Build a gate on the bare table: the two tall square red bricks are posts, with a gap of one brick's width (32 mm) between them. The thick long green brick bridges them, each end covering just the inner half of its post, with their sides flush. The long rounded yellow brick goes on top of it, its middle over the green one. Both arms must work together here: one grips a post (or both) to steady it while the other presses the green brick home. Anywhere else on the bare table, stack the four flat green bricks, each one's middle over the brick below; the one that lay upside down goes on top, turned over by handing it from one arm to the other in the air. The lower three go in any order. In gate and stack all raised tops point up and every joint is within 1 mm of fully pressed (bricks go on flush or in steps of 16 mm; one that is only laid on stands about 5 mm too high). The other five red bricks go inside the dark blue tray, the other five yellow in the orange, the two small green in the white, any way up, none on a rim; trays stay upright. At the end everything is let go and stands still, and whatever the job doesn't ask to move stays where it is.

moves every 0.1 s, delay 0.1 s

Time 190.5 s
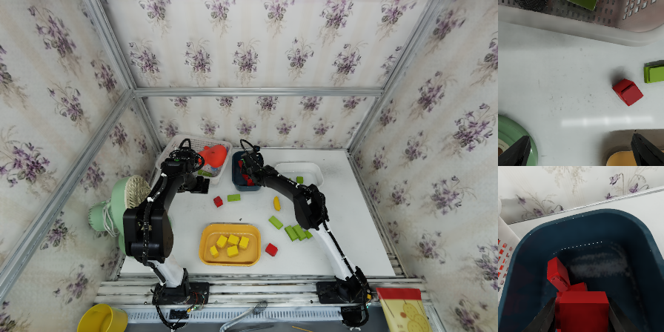C550 R503707425486561578597525498042 L443689373501597526600500497090

R500513500
R500510500
R500509500
R501509500
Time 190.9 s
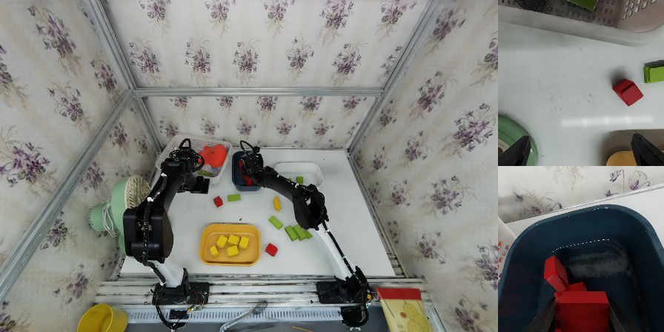C550 R503707426486560578597526498042 L443689373501597526600500497090

R501509499
R501509499
R501507499
R500504500
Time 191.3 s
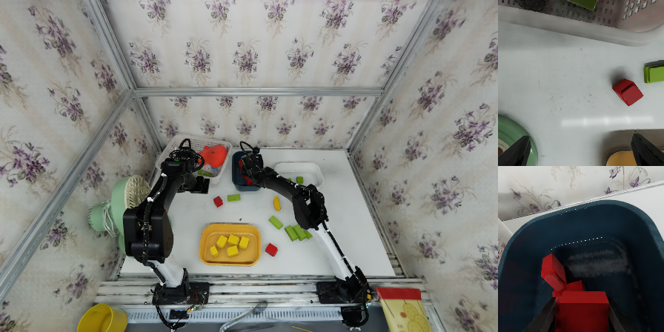C550 R503710425486561578597525498042 L443689373501597526600500497090

hold
hold
R500498501
R500498501
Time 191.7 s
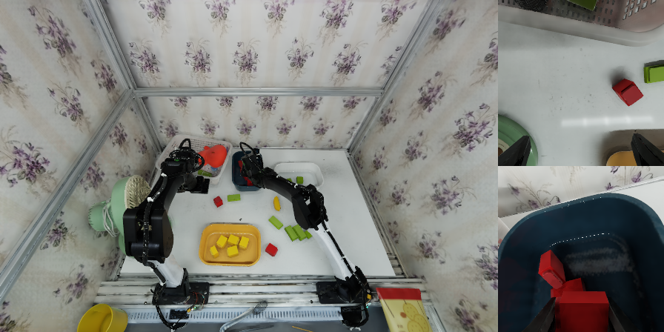C550 R502710425486562577597525498042 L443689373501597526600500497090

R500498501
R500498501
R500498501
R499498500
R499498500
R500498501
R500498501
R500498501500500500514
R499498500500500500513
R500498501500500500512
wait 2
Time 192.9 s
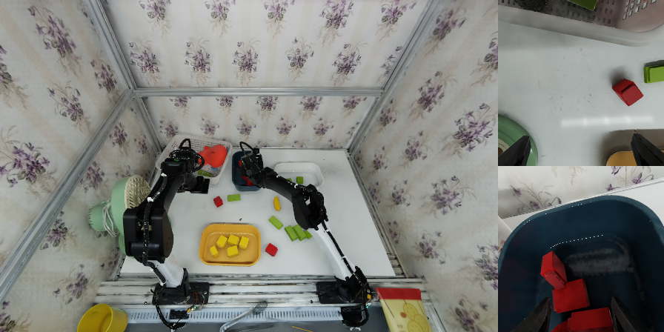C550 R502709425485561578597526498054 L443689373501597526600500497090

hold
R500498499
R500493499
R502480497498501500500
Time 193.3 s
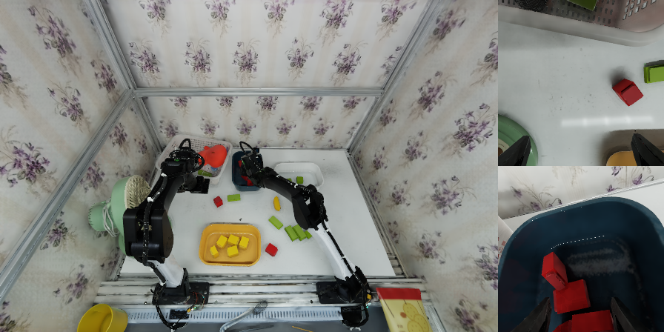C550 R502709425485562577597525498054 L443689373501597526600500497090

R503468494497501501500
R511464481492504504505
R517462468487506506505
R523461459484509508508
